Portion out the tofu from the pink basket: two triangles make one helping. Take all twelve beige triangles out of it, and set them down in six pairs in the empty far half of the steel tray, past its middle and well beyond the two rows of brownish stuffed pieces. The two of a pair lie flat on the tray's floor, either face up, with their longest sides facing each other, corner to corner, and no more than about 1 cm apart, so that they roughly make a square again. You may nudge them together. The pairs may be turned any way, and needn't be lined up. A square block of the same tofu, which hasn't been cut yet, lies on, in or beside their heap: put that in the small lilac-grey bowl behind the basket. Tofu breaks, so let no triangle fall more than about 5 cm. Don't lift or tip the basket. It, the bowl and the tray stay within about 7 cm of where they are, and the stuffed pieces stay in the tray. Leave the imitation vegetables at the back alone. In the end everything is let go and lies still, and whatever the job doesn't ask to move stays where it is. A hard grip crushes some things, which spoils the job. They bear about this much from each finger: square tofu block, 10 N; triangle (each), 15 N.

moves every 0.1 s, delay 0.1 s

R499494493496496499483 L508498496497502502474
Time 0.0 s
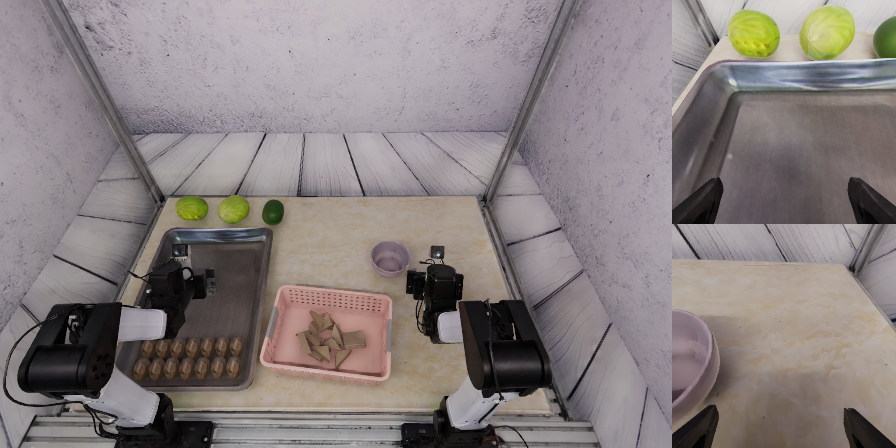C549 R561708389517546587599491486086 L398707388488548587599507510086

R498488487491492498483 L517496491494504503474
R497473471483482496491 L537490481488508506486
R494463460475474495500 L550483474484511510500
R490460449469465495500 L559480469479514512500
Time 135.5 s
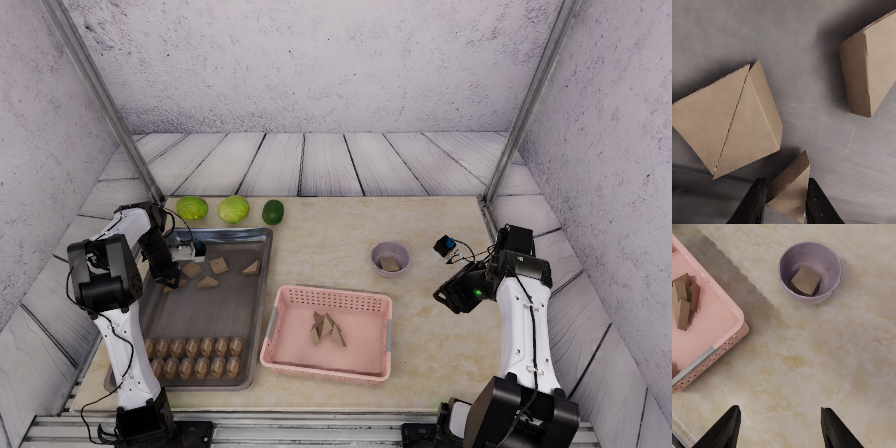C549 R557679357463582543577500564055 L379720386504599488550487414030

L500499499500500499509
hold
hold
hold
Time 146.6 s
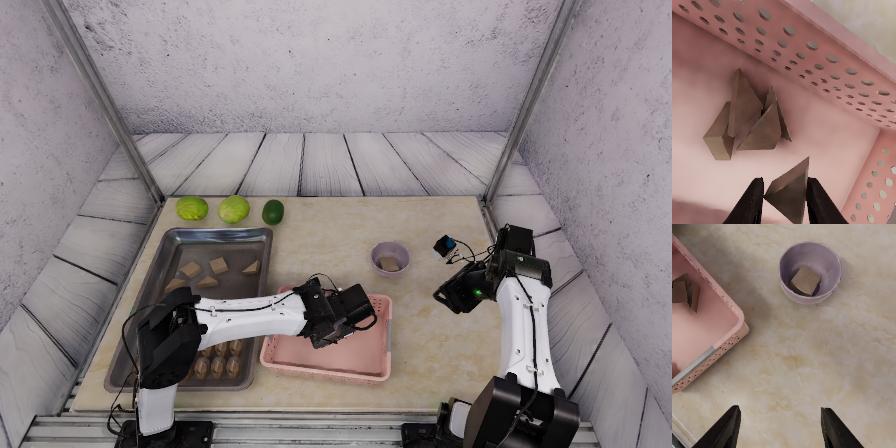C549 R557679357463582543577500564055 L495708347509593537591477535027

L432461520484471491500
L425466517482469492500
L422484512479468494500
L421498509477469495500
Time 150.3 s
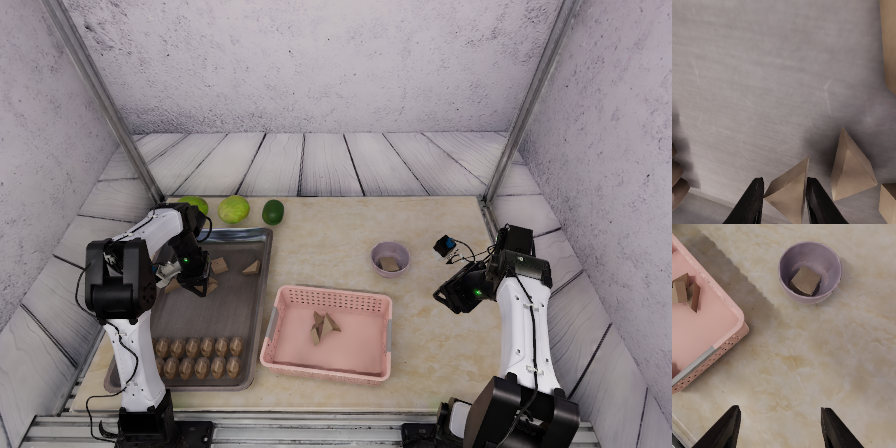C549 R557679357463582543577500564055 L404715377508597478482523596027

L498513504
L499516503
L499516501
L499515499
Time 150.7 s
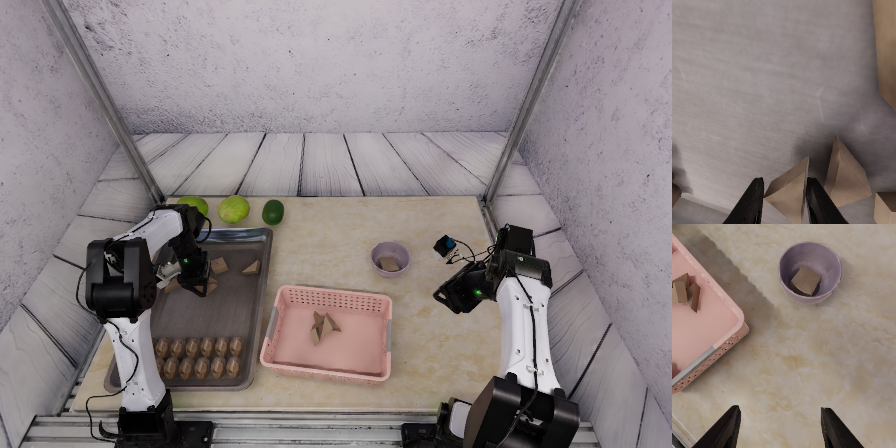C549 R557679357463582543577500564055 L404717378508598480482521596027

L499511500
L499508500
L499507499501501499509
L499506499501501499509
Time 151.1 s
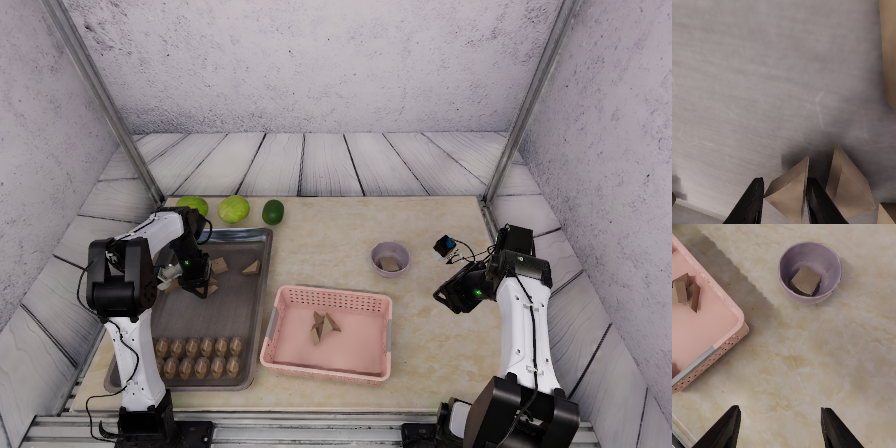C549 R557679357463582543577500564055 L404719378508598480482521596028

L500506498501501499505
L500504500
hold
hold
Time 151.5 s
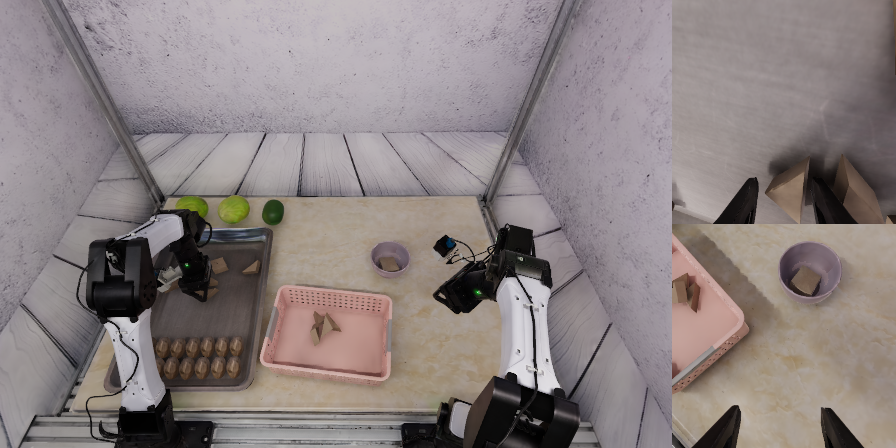C549 R557679357463582543577500564055 L403720378508598480483521596035

L501496500
L501492499
L501482499
L501473499
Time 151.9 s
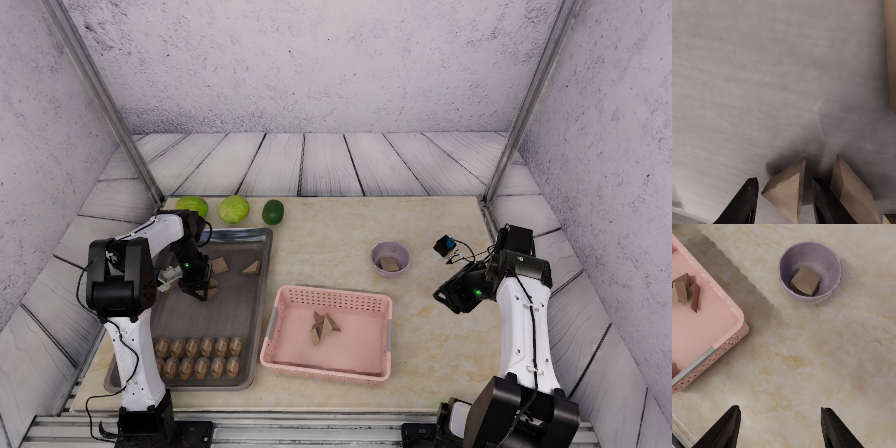C549 R557679357463582543577500564055 L403721378508598480483521596035

L501469502502499499500
L500469505504499498500
L500477508511498495500
L499484512517498493500
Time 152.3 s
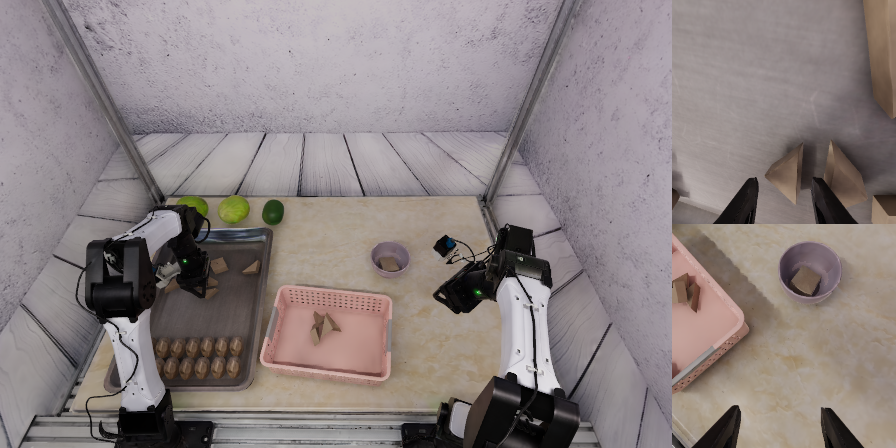C549 R557679357463582543577500564055 L403716379509598482483519597035

L500492514519498492540
L501498518519498493540
L503499519515499495532
L504498516512500497512
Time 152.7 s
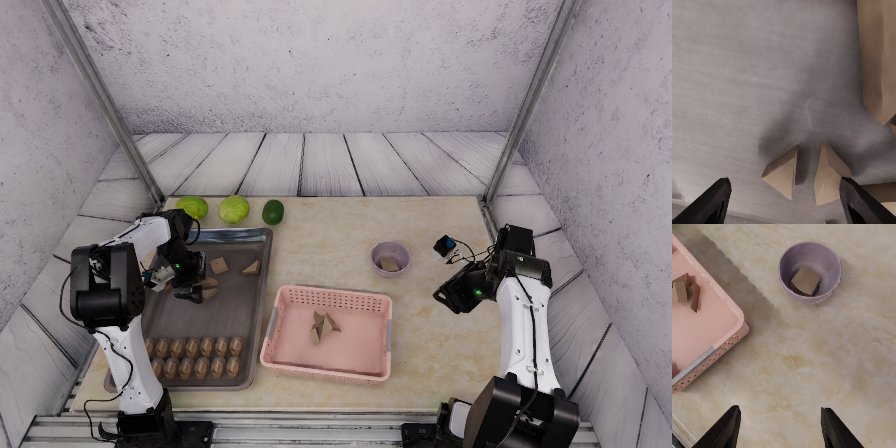C549 R557679357463582543577500564055 L402717379515599493481510598077

L504495515510501498507
L504494511507501498500
L503492509506501499500
L503491507505500499500
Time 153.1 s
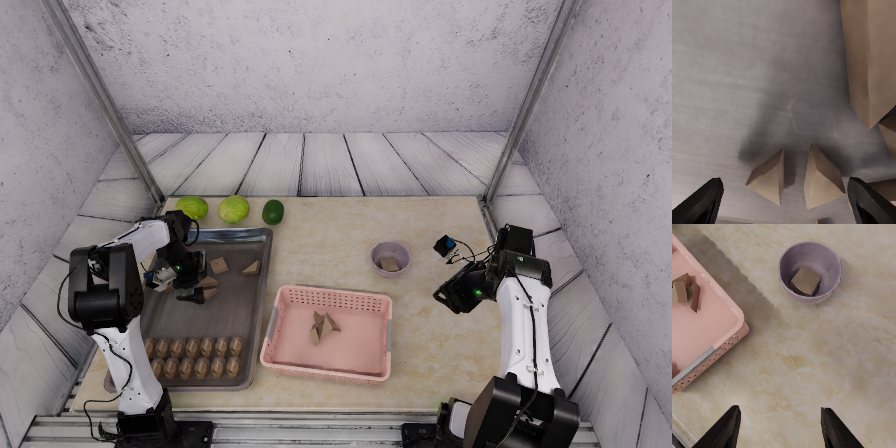C549 R557679357463582543577500564055 L402718382516599498481505598085

L503491505504500499500
L503491504503500499500
L502491503
L502492503
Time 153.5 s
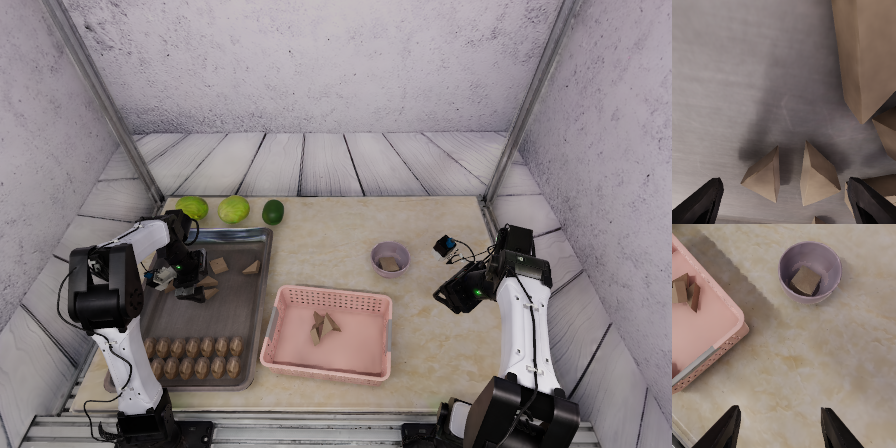C549 R557679357463582543577500564055 L402718382517599500481503598085

L502494502
L501497502
hold
hold
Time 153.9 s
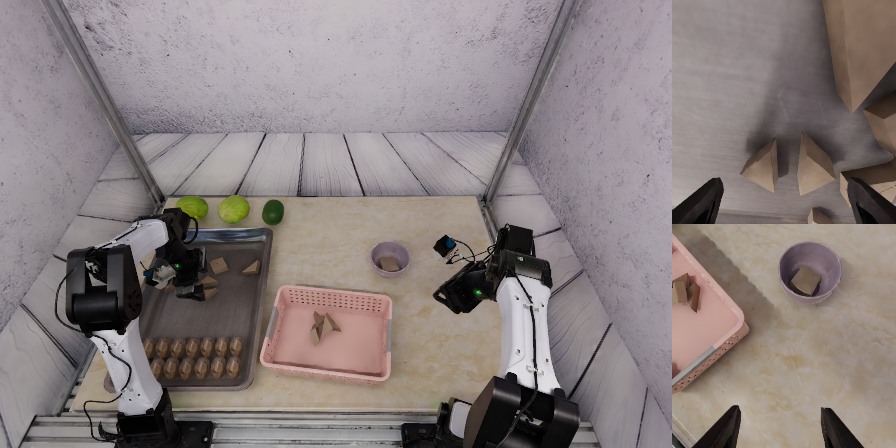C549 R557679357463582543577500564055 L402716383517599502481501598085

hold
L500501502
L500503502
L501506502
L501509502
L501510503500501500500
L501513502
L501516501
L501517499
L502519497
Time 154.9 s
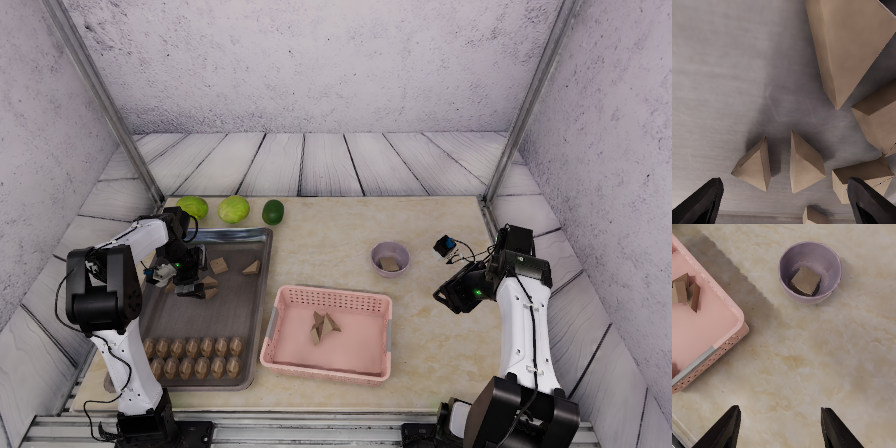C549 R557679357463582543577500564055 L402716385517598504481499598085

L502520495497500500500
L502518494496500500500
L502517495496501500500
L502516495496501500500
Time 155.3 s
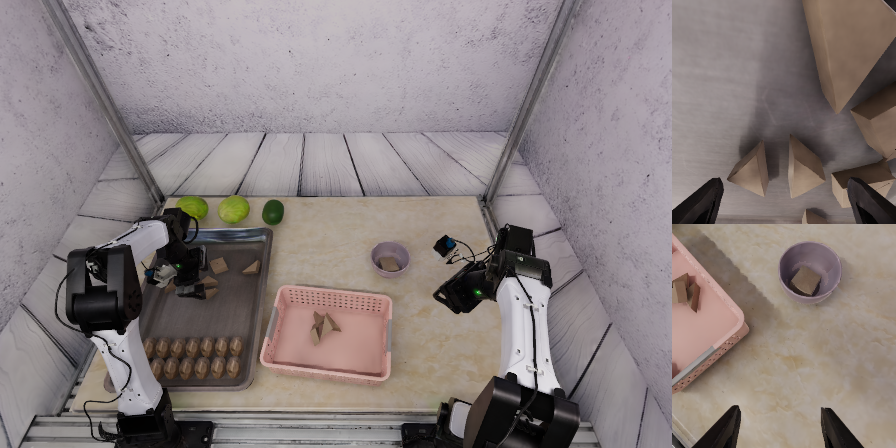C549 R557679357463582543577500564055 L402717385517598505481498598085

L501516495496501500500
L501516495496500500500
L501514495497500500500
L501511496
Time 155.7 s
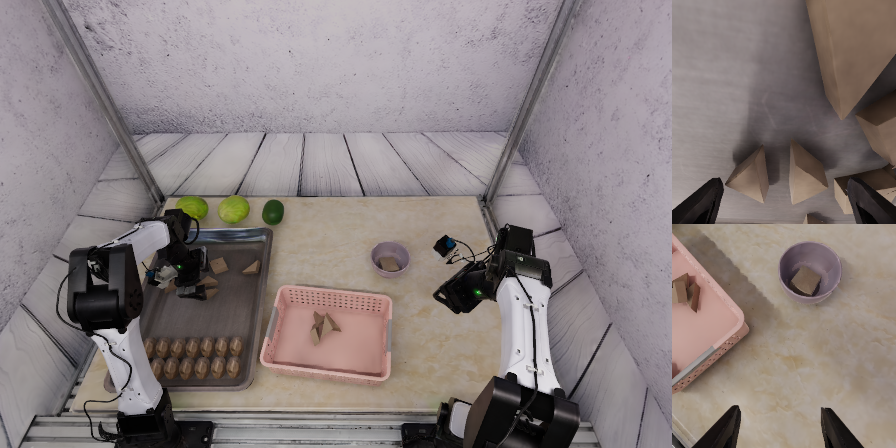C549 R557679357463582543577500564055 L402719384517598504481499598085

L501508497
hold
L499497501
L499497501
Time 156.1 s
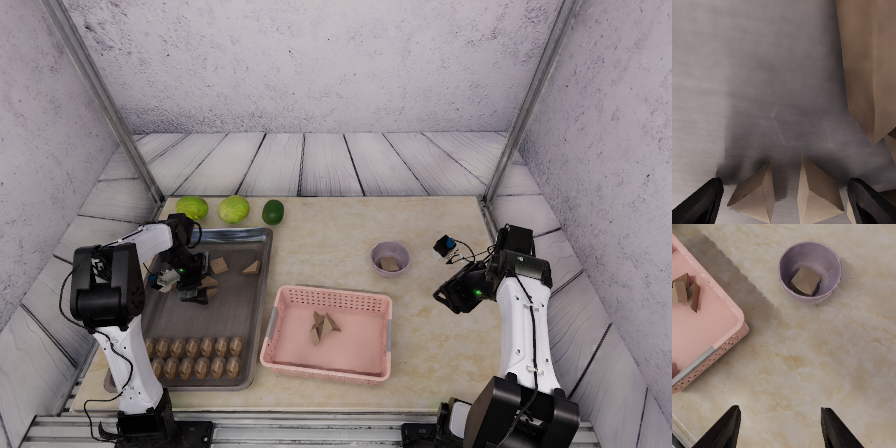C549 R557679357463582543577500564055 L403722383517599502482502598085

L499497501
L500497501
L500497501
L499497500
L500497500
L500497500
L500497500
L500497500500500500468
L500497500500500500468
L500497501500500500483
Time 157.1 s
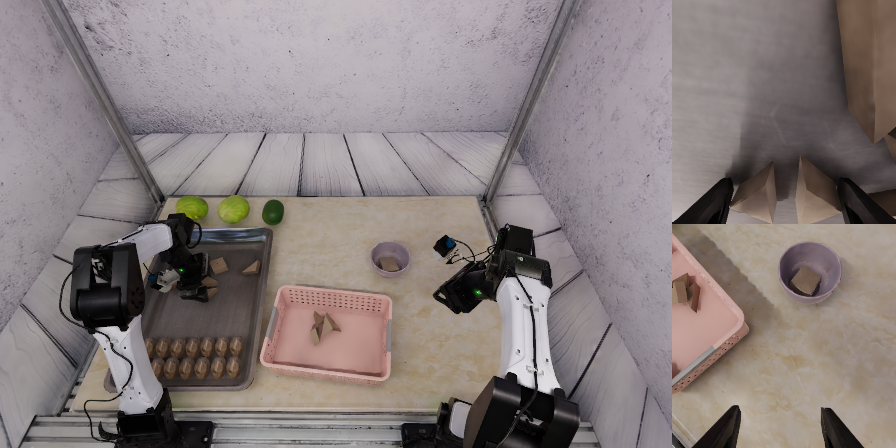C549 R557679357463582543577500564055 L403722383517599501482502598063

L499497502
L500497502
L500498502
L500498502501500500517
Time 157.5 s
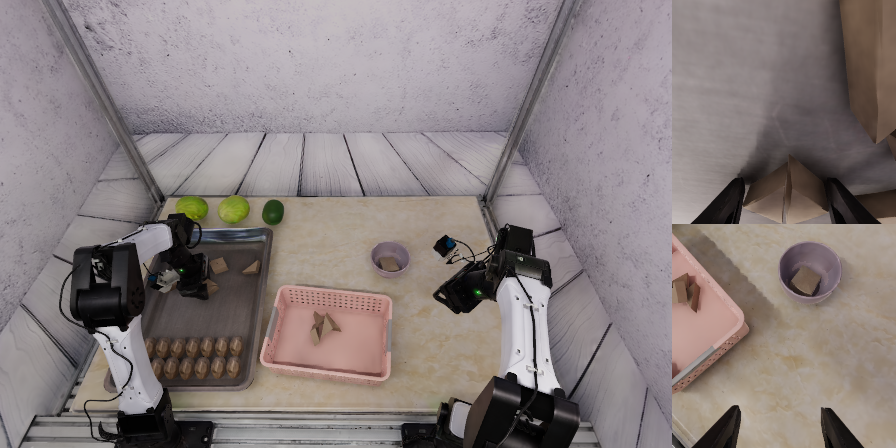C549 R557679357463582543577500564055 L403722383517599501482502598054

L500498502501500500517
L499498501501500500509
L499498501
hold
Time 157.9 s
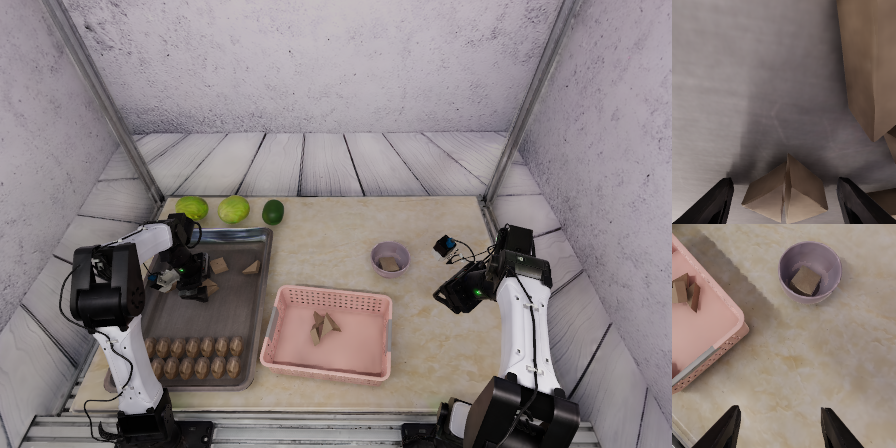C549 R557679357463582543577500564055 L403722383517599501482502598071

hold
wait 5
L500497500
L500494500
L501484500
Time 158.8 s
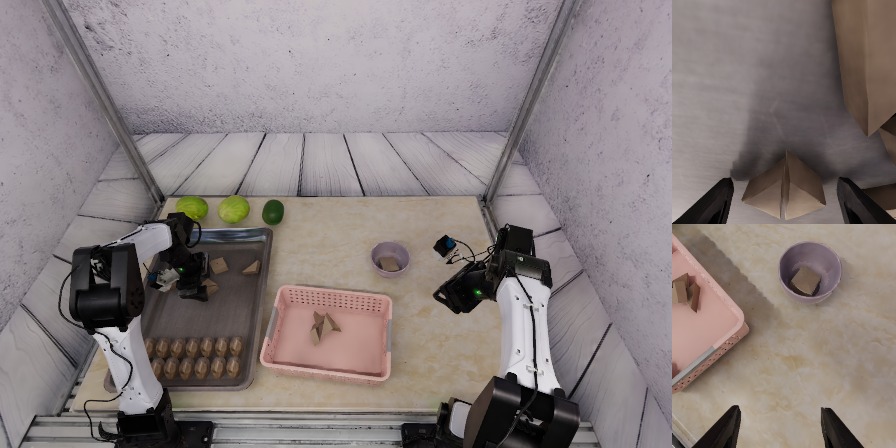C549 R557679357463582543577500564055 L403721384517599502482501598071

L501475500
L508470496501506501500
L515470491502512502500
L531476482504524505500
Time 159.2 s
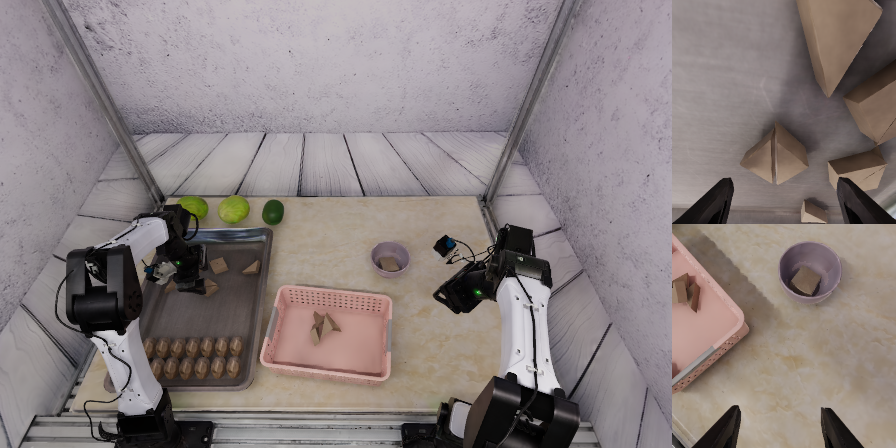C549 R557679357463582543577500564055 L404713385517598506483497599071

L543482478507534508500
L550488474508542511500
L550492475509545513500
L547494481511545515486
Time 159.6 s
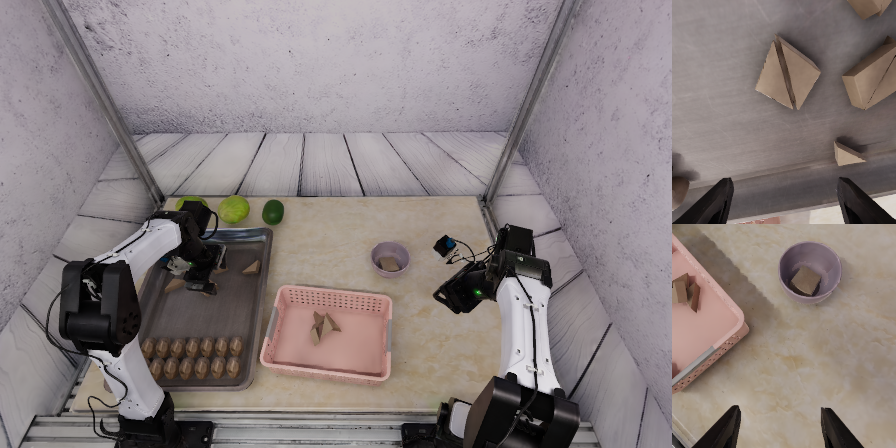C549 R557679357463582543577500564055 L419704378514599509518488598071

L545494483512545517486
L544494484511545518493
L544493485511545519500
L543494485510545520500
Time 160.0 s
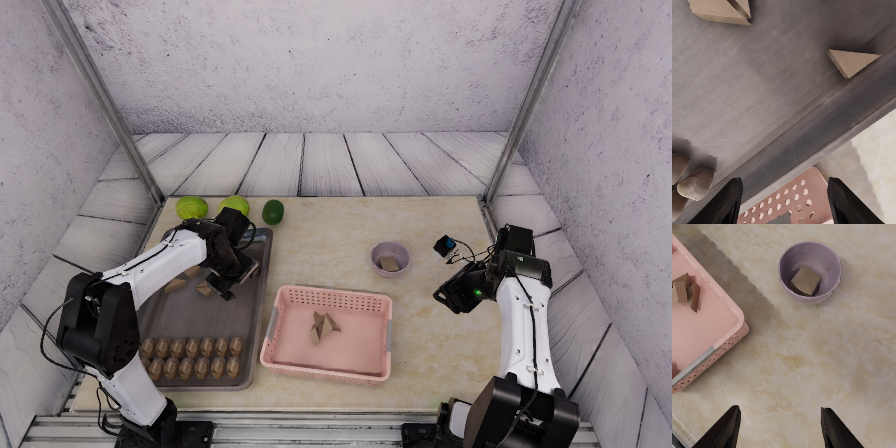C549 R557679357463582543577500564055 L438700371507599515563484576057

L544495486510545521500
L545496487510545522500
L546497490510544523500
L546503490508544525500
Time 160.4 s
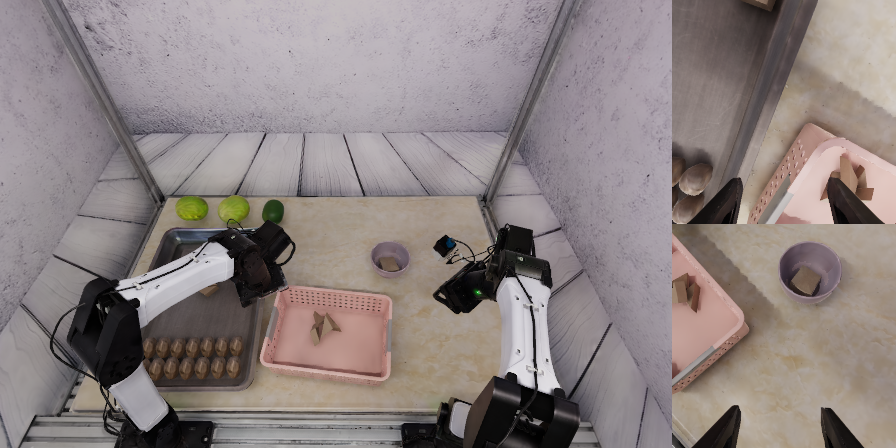C549 R557679357463582543577500564055 L456697364501597525593490535057

L545511489506543527500
L544519488505543529500
L544522488505543530500
L544523489504542531500
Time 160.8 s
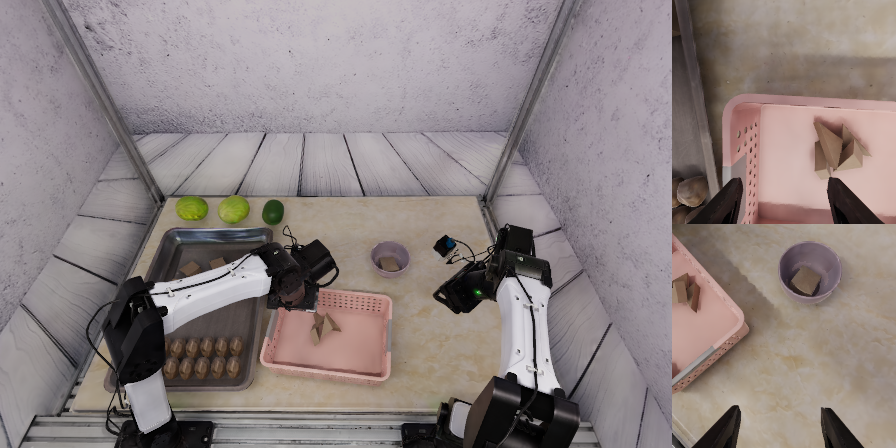C549 R557679357463582543577500564055 L476698356493594534598513484057

L544524490504542532500
L540525491503540531500
L535525491503538531500
L518525498502528525500
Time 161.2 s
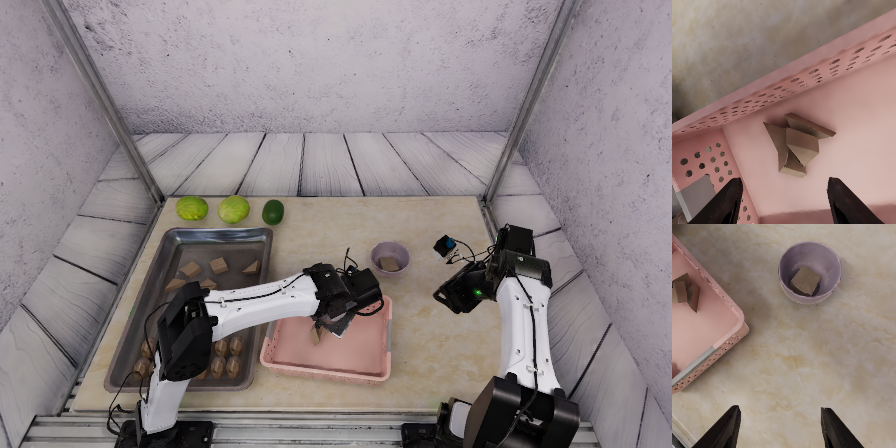C549 R557679357463582543577500564055 L492702352487591540580533450057

L505524505502519520500
L493521509502510514500
L491518512502505510500
L492517511502502508500
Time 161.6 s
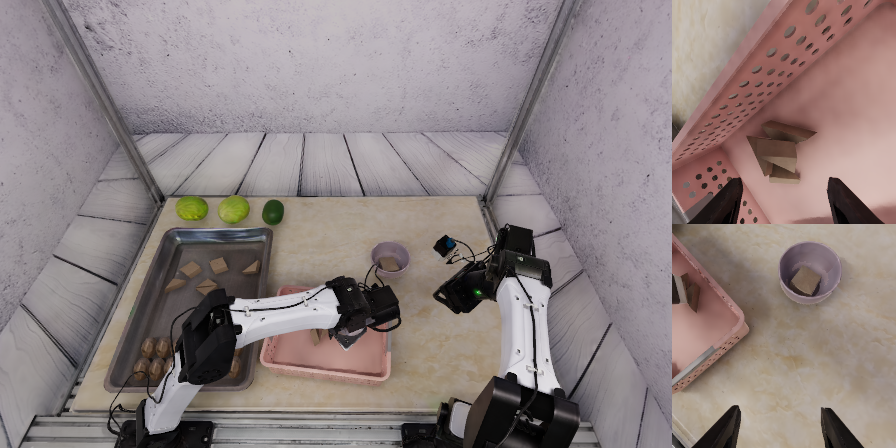C549 R557679357463582543577500564055 L496706350483588544563544436057

L493517509502501507500
L494517507501500506500
L495517506501500506500
L495518506501500505500
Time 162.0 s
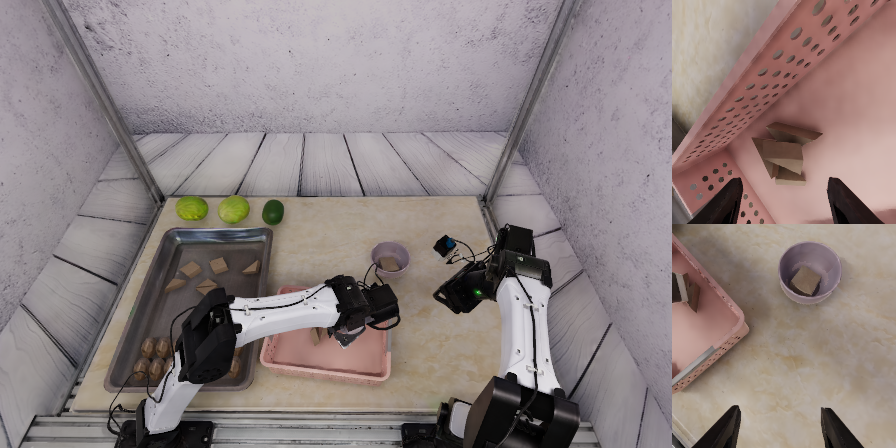C549 R557679357463582543577500564055 L496705351483588545561545435057

L495518506501500505500
L495516505501500505500
L496511504501500503500
L499504502
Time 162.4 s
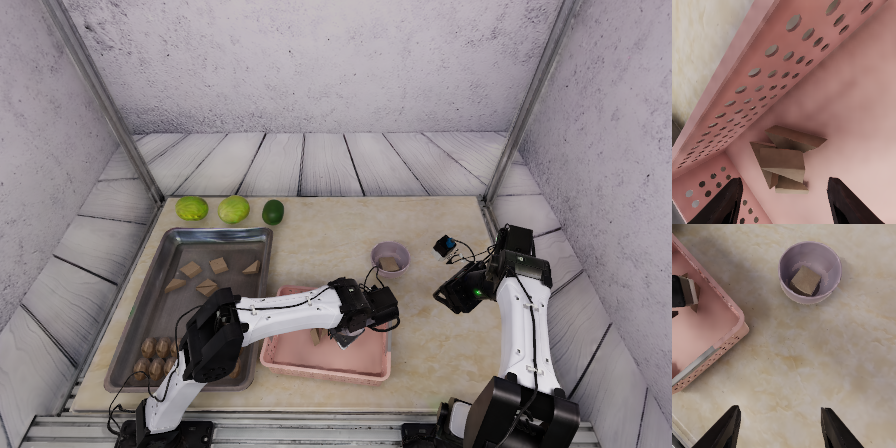C549 R557679357463582543577500564055 L495709352479587545559548435057

hold
hold
hold
hold
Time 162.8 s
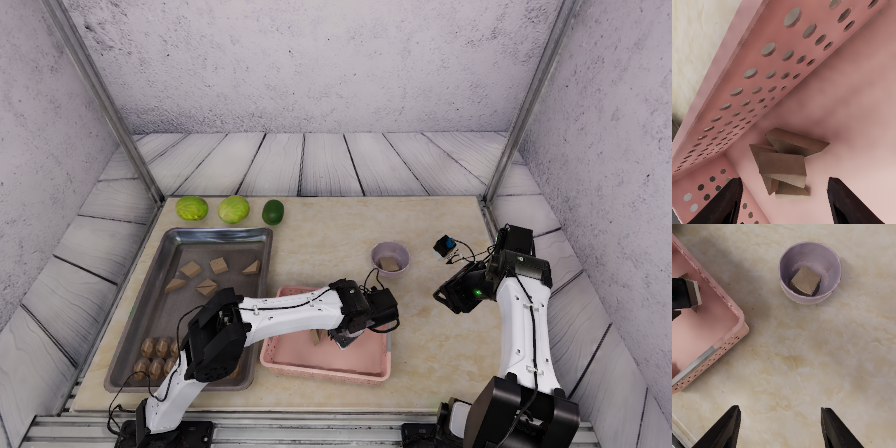C549 R557679357463582543577500564055 L494710352479586546559549436057

hold
L499500501
L498502502
L497506504
L495509506
L495511507
L496511506
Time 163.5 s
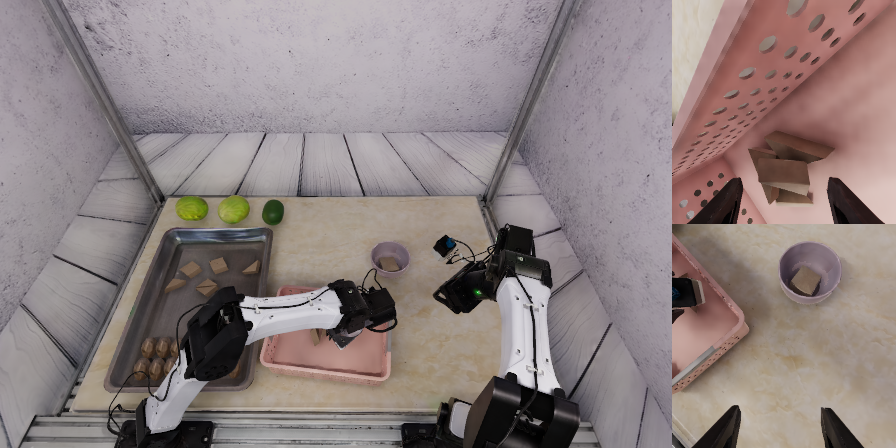C549 R557679357463582543577500564055 L493713354478586545559549436057

L498507504
L500504503
L501501502
L502498501
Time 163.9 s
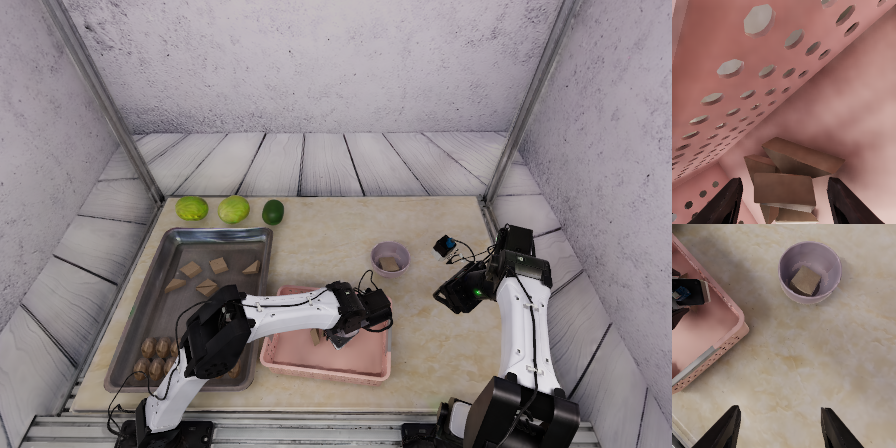C549 R557679357463582543577500564055 L492716355478586545559549435057

L501497501
L501497500
L501497500
L500497500
